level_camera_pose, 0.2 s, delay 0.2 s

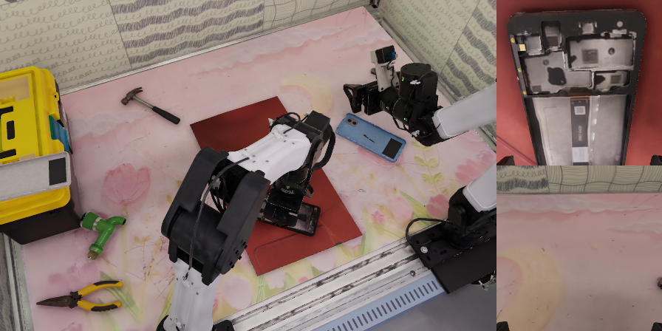R 285 742 685, -38 39 84, 92 2 40, 91. L 85 792 381, 0 100 -1, 33 1 94, 90. Camera 837, 0 86 52, 100 0 0
R571685421462539584592502540091 L521698345500600499533501594090

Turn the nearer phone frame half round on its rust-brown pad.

L521701345500600498532502595091
